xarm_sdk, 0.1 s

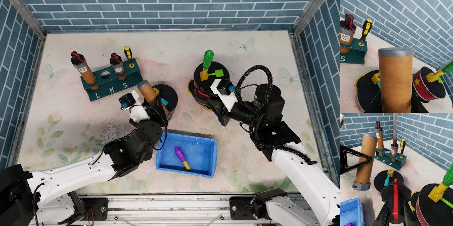R 313 -117 213, 53 79 -31, 84 -54 6, 20. L 317 45 186, 96 -13 -25, 4 -83 55, 37. Camera 10 -12 845, 37 1 -93, 0 -100 -1
right.set_servo_cartesian([313.5, -116.6, 212.5, 169.3, -71.9, 67.1])
right.set_gripper_position(176)
left.set_servo_cartesian([317.3, 45.1, 186.2, 114.7, -52.7, 62.4])
left.set_gripper_position(335)

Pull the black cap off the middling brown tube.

right.set_servo_cartesian([313.6, -116.7, 212.5, 169.4, -71.9, 67.2])
right.set_gripper_position(74)
left.set_servo_cartesian([324.3, 71.8, 169.9, 123.4, -45.6, 58.3])
left.set_gripper_position(238)
